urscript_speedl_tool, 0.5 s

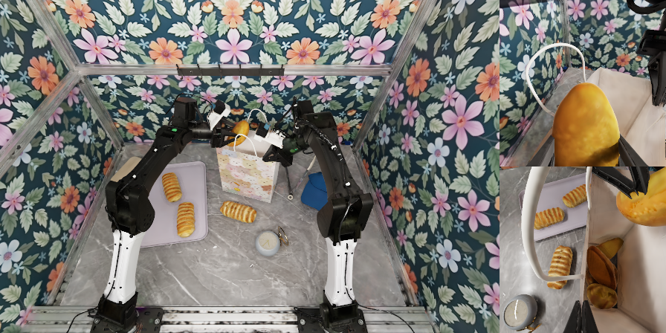R 55 626 539, -68 72 12, 20 2 98, 2. L -50 601 638, 95 25 21, 22 -2 -98, 51. Camera 893, 0 78 63, 100 0 0

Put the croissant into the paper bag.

speedl(in_tool([0.000, 0.000, 0.000, 0.00, 0.00, 0.00]), a=5) # right
rq_move(255) # right
speedl(in_tool([-0.002, -0.001, 0.001, 0.00, 0.00, -0.01]), a=5) # left
rq_move(37) # left
